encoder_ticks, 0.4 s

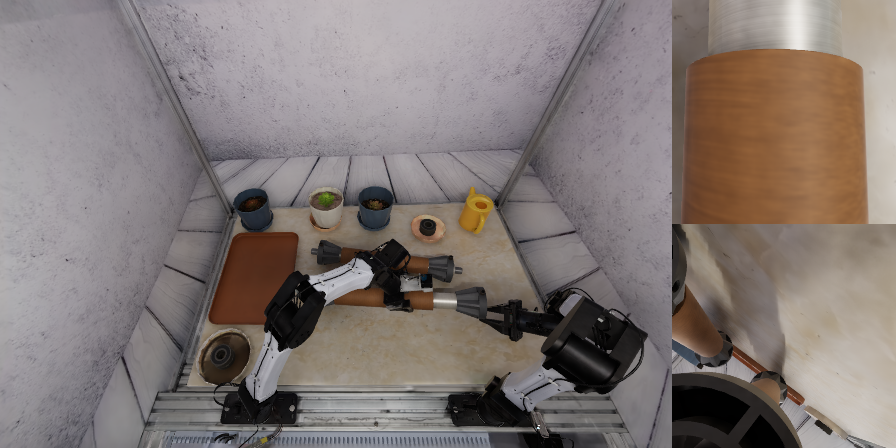R joints -45 94 47 -65 -55 20, 228 -338 86, 42 73 -54, -81 4 -59, 25. L joints -48 124 95 -36 30 43, 282 -128 79, -9 -61 -79, -99 13 2, 60. Camera -123 50 924, 65 5 -76, 1 -100 -5
1539,3119,2578,1311,1426,2271,25,1496,3456,3131,1640,2385,2534,60

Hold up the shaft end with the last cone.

1587,3085,2537,1380,1413,2346,0,1496,3457,3131,1638,2386,2536,19
